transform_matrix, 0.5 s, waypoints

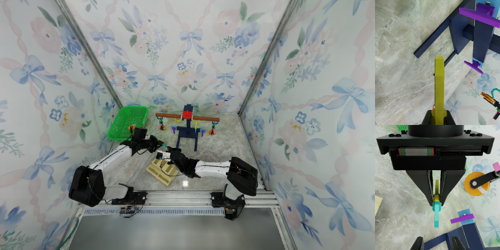R 250 72 180, 73 58 -36, 62 -34 71, 27. L 312 126 150, 40 -65 -65, 61 -34 71, 12. Camera -121 -56 898, 63 0 -78, 0 -100 0
right matrix: -0.292 0.619 0.729 0.250 0.739 -0.339 0.583 0.072 0.608 0.709 -0.358 0.180; gripper: 0.027
left matrix: 0.682 0.612 0.401 0.312 0.684 -0.340 -0.645 0.126 -0.259 0.714 -0.650 0.150; gripper: 0.012

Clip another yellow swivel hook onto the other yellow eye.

right matrix: -0.001 0.642 0.767 0.233 0.940 -0.262 0.221 -0.049 0.342 0.721 -0.603 0.153; gripper: 0.041
left matrix: 0.756 0.172 0.632 0.296 0.584 -0.613 -0.532 0.106 0.296 0.771 -0.564 0.174; gripper: 0.000
